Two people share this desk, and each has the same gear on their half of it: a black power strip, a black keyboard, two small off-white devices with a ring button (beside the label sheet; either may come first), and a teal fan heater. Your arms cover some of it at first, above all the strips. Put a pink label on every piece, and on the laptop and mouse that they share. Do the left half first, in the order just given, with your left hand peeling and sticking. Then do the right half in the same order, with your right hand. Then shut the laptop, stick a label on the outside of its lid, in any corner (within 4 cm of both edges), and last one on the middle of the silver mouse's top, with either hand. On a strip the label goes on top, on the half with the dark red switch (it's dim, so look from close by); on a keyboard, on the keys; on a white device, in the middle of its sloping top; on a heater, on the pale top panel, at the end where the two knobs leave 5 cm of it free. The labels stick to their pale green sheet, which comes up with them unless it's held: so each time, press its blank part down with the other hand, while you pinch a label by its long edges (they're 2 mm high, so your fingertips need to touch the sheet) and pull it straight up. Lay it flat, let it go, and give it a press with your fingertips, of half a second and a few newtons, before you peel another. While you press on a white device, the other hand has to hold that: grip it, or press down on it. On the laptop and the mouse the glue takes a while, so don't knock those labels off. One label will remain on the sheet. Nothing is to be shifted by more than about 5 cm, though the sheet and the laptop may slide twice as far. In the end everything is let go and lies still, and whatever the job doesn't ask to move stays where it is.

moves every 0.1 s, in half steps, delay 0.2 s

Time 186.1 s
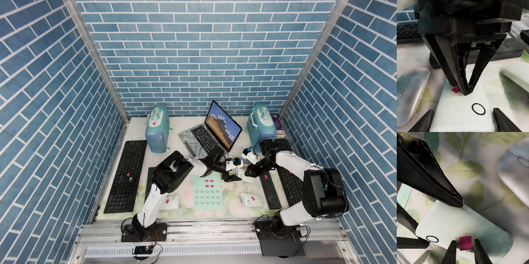C550 R566707350457590505578534553021 L558707351592538490489501401065

R504498493
R505492494
R507486495
R506482496
R507482499
R505482503
R503480508
R501480512506498501500
R502480514507498499500
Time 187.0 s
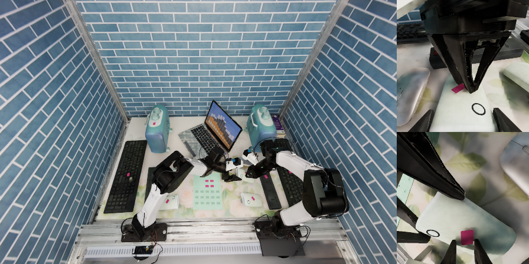C550 R567707348458591502578535552021 L558707351592538490489501401065

R502482514509500500500
R501484512506500501500
R501490507
R500496504
hold
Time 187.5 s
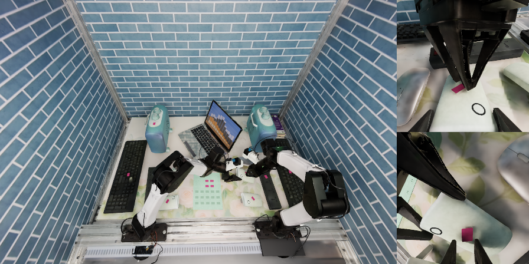C550 R567705349457590504577534553021 L558707351592538490489501401065

hold
hold
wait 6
R499502502500500500479
R500504504500500500479
R497508505500500500493
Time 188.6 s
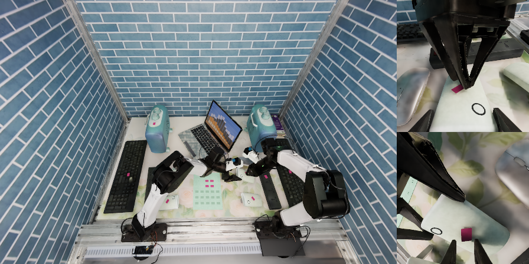C550 R567705350457590505577534554014 L558707351592538490489501401065

R495512506
R494516504
R494518499
R493522496
R492526489
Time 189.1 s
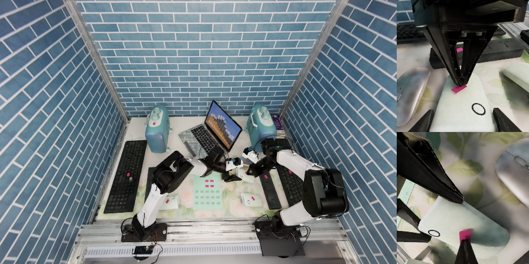C550 R567706350457590505577534554000 L558707351592538490489501401065

R492522489
R492520489
R492520489
R492520489
R492520489
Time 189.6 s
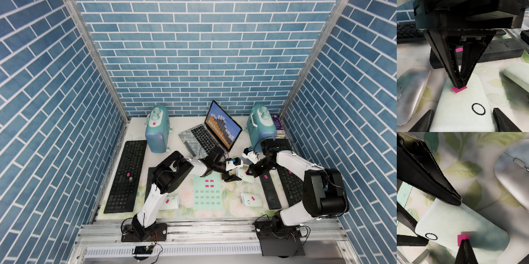C550 R567707350457590505578534553000 L558707351592538490489501401065

R492520489
R492520489
R492520489
R492520489
R492520489
R492520489
R492520489
R492520489
R492520489
R498508495
R504496500500500500500
R507488499
R510480498
R513466500
R518454500
R512462499 L500500500500500500528
R505474496 L500502500500500500528
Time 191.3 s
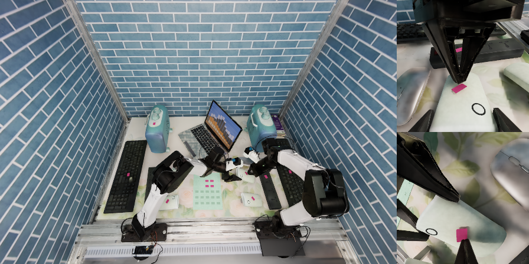C550 R569705351457590505578534552000 L558707351592538490489501401065

R499488493 L501498498501502498519
R498492495 L503494499
R496490498 L503494499
R497492501 L503494499
R499492502 L504492497
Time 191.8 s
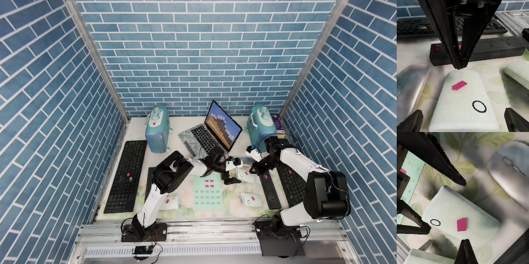C550 R570702350457590505578534553000 L558708351591540491490499401092

R499494502 L504494497
R497496501 L493492501
R499498502 L480492503
L460492504
L440490507
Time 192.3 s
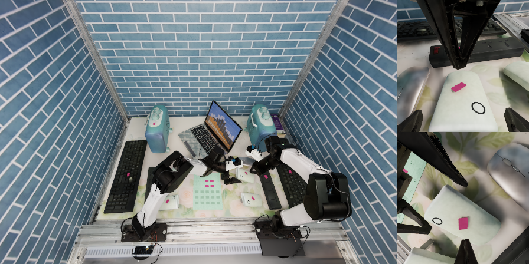C550 R570701350457590506578533554000 L558707351592539489488501401092

L427482505506494510500
L427474498511490522500
L428478479516488535500
L424492468517484545500
L418516458517482554500
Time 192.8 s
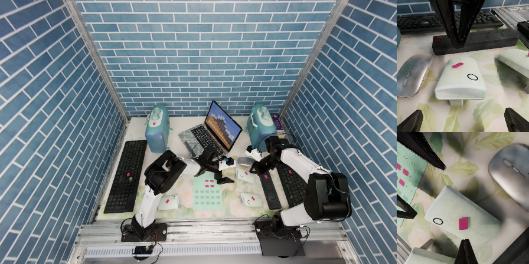C550 R570700350457590506577534554000 L546704351589544494491504400092

L416534450515480559500
R492486489504490500500 L416540445514480561460
R484470478507482499500 L415540447515478562460
R464466461512472499500 L411536450516476560460
R448468448513466497500 L408532451518476561460
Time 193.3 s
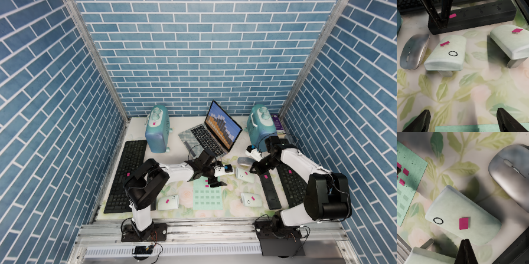C550 R570699349457590506576533556000 L535703341574567508497514401053

R437482438511464497500 L406532452518474561460
R440496433508466497500 L404530455518472561475
R442510434505468494525 L401532456518470561493
R443516439506470492525 L397530456518468561500
R439520453509470491518 L394530457518468561500
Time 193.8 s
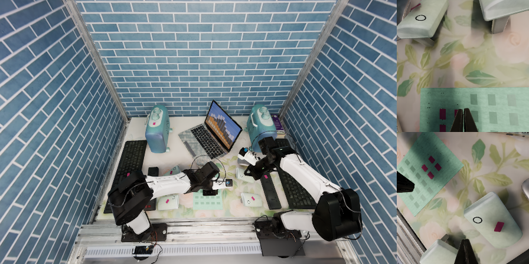C550 R558692341454589507561526575003 L525705330552583521498526403000

R440526464511474492500 L393530459518466561500
R437534479513476493500 L398532466518468557500
R436542489514476494500 L404530473518470552500
R435552505515476492500 L421532487518472543500
R435560514515476492500 L435536496516474540500
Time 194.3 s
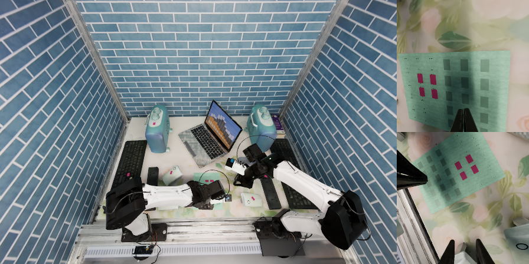C550 R542693330454589501539519590024 L513709318521592534498535406000

R436564523517474493500 L448530505514480530500
R437562531521472495500 L460518509511484522500
R437562535524470497500 L472506510510488512500
R435556539525468499500 L475508510508490511500
R453536534522478500500 L476510508505492512500
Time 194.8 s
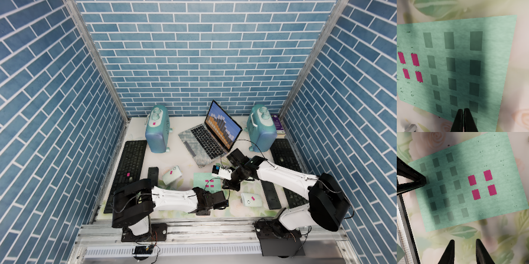C550 R531703331457590497523514596024 L508714317507592539500539408000

R459532533521480502500 L477514506505492512500
R464532526520480501500 L477514506505492512500
R469532520516484499500 L477514506506494510500
R478536516513484497500 L477516506506494510500
R484534514513486497500 L477518506506494510500
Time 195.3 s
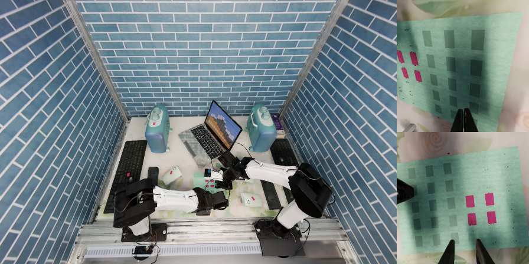C550 R523711335457590498507506600024 L508715317506592539501539408000

R489530512511490497500 L474518507505494512500
R493530510508494497500 L472522506505494512500
R494530508508498497500 L472524506505494512500
R497530505506498496500 L472526506505494512500
R502536501505500496500 L471524503504494513500
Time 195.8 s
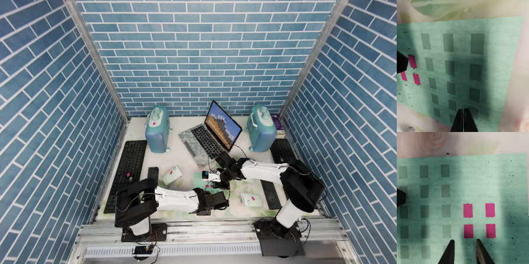C550 R521714336456590499501502600024 L508716317507592540501540408000

R506540496501500494500 L470520501503494513500
R507546495501500494500 L468520497500494513500
R510546494500500491500 L467520494500494513500
R510540494502500492500 L469518495500494513500
R508532493501500494500 L471516496500494513500
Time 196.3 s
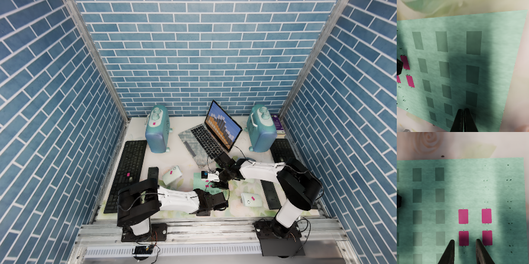C550 R520716337455589500501500600024 L508718317506592539501539408000

R508528493501500494500 L471514496501494512500
R511528492499500493500 L471514496501494512500
R511528492499500493500 L472514497501494512500
R511528492499500493500 L472514497501496512500
R511524492499500493500 L472514497499498511500
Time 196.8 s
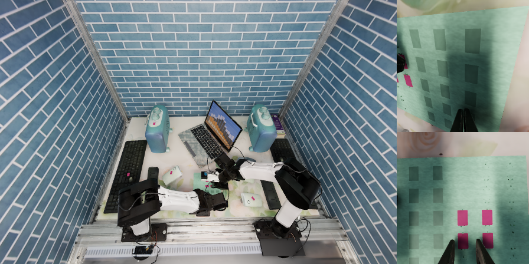C550 R520717338455589500500500600024 L507719317506592540502540408000

R507514495 L475512496499498511500
R507514495 L475512496497498510500
R507514495 L478512495496500512500
R507512495 L479512494495500511500
R507512495 L479512494495500509500
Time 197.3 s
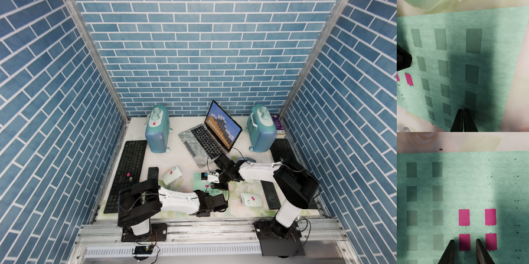C550 R520719337455590500500500600024 L507719317505591541502541409000

R507512495 L479512494495500509500
R507512495 L479512494495500511500
R507514495 L479512494495500509500
R507512495 L479512494495500509500
R507512495 L479512494495500511500
R507512495 L479512494495500511500
R507512495 L479512494495500509500
R507514495498502495494 L489518487492500507500
R507514495498502495494 L497526480487502503500
R507514495498502495490 L496530478485502503500
R509514496498502495493 L494534477483502502500
R511514497498502495483 L494538472480502503500
R512514499498502495486 L491542469479502505500
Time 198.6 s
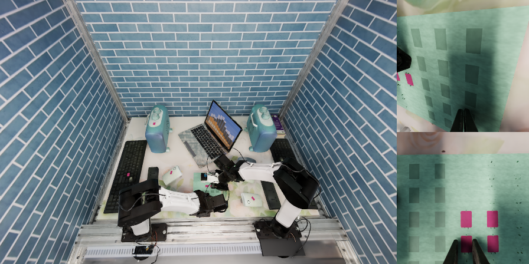C550 R519719337455589500499499600013 L507719317505591542502542409000

R503504504499502493490 L491546466478502504500
R495492509498502495490 L490550463475502505500
R492484512498502495490 L490550463475502505500
R489476512 L490550463475502505500
R492462512 L491548464476502503500
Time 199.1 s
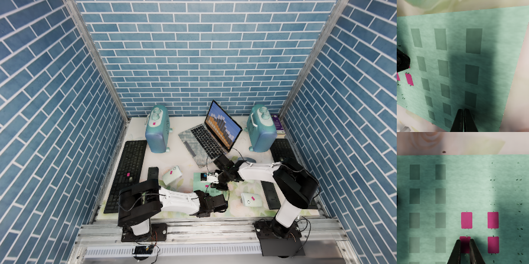C550 R519719337456590500499500600011 L507719317505591542502542409000

R496446512 L491546464476502503500
R497430510 L491546464476502503500
R498414508 L490548463475502505500
R497398510504510506490 L490548463475502505500
R498390513505518507490 L490548463475502505500
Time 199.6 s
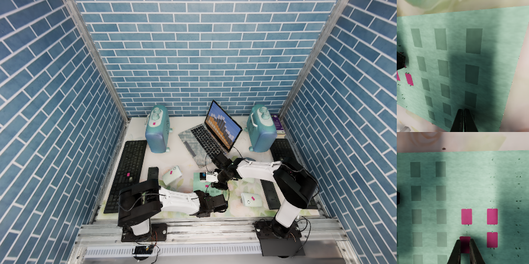C550 R520716337461592498499502600011 L507719317505591542503542409000

R512390520504526506490 L492538471480502503500
R524392524501532507490 L496528478484502501500
R540400532501534507490 L497520485488502501500
R549406541501536507490 L499512493493500501500
R558414545502536505490 L499512493493500501500
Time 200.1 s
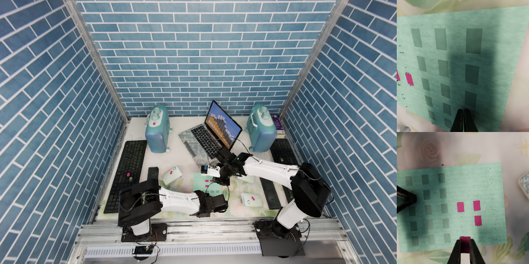C550 R522701339460591505511499599010 L507719317505591542503542409000

R559420546502534505490 L499512493493500501500
R561422547501534507490 L499512493493500501500
R561424547503534508490 L499512493493500501500
R561424547504532509490 L499512493493500501500
R560422544505532507490 L499512493493500501500
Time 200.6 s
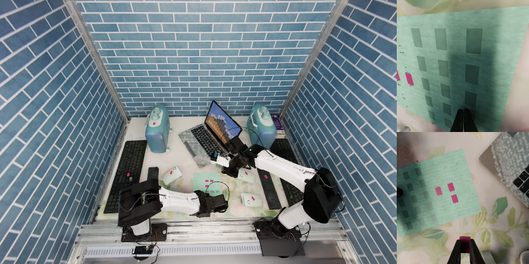C550 R535692348463592513533500594010 L507719317505591542503542409000

R560422544507532508490 L499512493493500501500
R559422546507532508490 L499512493493500501500
R562422545507532508490 L499512493493500501500
R562422545507532508490 L499512493493502501500
R563422544507532508490 L499512493493502501500
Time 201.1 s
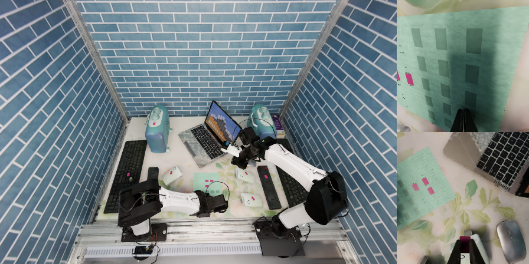C550 R547685358466592521551500586010 L507719317505591542503542409000

R563426544505532507490 L499512493493502501500
R563428544506532505490 L499512493493502501500
R563432544504532505490 L499512493493502501500
R564438542504532506490 L499512493493502501500
R564440542502532505490 L497514492493502501500
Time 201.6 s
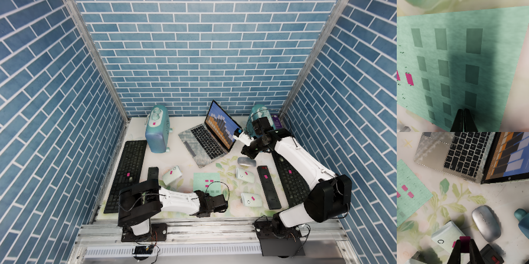C550 R558676366469591529566498575010 L507719317505591542503542409000

R565440540504532506490 L499512493493500501500
R562438541504532505490 L499512493493502501500
R565438540504532505490 L499512493493502501500
R564436542504532505490 L499512493493502501500
R567436541504532505490 L499512493493502501500
